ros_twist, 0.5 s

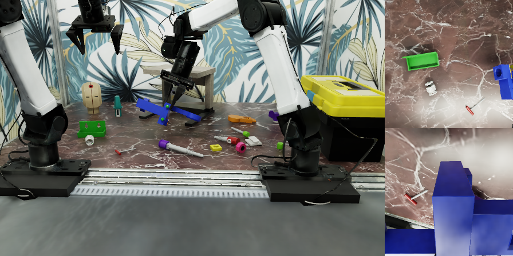R 228 35 122, -32 35 -88, -7 -94 -35, 18. L 234 225 280, 37 0 -93, -1 -100 0, 95. Camera -658 -73 354, 95 4 -32, 4 -100 0

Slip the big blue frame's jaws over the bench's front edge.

right_twist: {linear: {x: 0.002, y: 0.000, z: 0.002}, angular: {x: 0.01, y: 0.00, z: 0.00}}
right_gripper: {position: 0.000}
left_twist: {linear: {x: 0.000, y: 0.000, z: 0.000}, angular: {x: 0.00, y: 0.00, z: 0.00}}
left_gripper: {position: 0.095}
